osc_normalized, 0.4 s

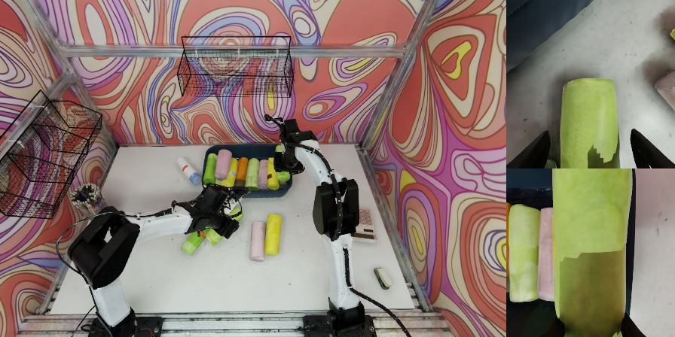R 513 -176 106, 31 13 -94, 0 -99 -14, 38. L 335 29 35, 39 -36 -85, -67 -74 0, 74. Camera -119 -61 885, 63 0 -77, -1 -100 0

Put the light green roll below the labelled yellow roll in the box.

[-0.049, -0.006, -0.015, -0.005, 0.053, -0.016, -0.20, -0.026, 0.014, -0.083, 0.032, 0.020, 0.001, 0.29]
